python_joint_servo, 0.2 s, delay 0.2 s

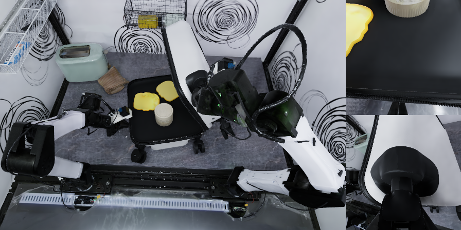R joints 58 64 97 -76 20 48, 181 -128 400, 67 39 -64, 17 -91 -38, 42. L joints -6 79 33 -21 47 60, 241 158 83, 19 -76 -63, -97 -25 1, 0. Camera -176 -43 894, 51 0 -86, 3 -100 2
right.servo_j([1.010, 1.121, 1.696, -1.324, 0.356, 0.829])
right.gripper.move(0.042)
left.servo_j([-0.102, 1.384, 0.568, -0.360, 0.816, 1.047])
left.gripper.move(0.000)

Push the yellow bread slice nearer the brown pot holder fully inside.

right.servo_j([1.225, 1.227, 1.668, -1.295, 0.571, 1.022])
right.gripper.move(0.036)
left.servo_j([-0.102, 1.384, 0.568, -0.362, 0.816, 1.047])
